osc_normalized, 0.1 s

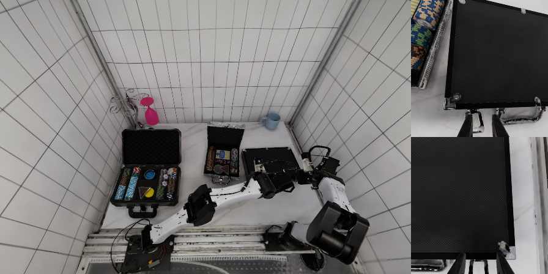R 282 -428 97, 58 0 -82, 3 -100 2, 32. L 260 -215 114, 67 -16 -72, 3 -97 25, 19. Camera -117 56 888, 64 0 -77, -2 -100 -1

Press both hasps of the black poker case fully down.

[0.000, 0.000, 0.000, 0.000, 0.000, 0.000, 0.44, -0.003, 0.000, 0.002, -0.001, -0.003, -0.004, 0.60]
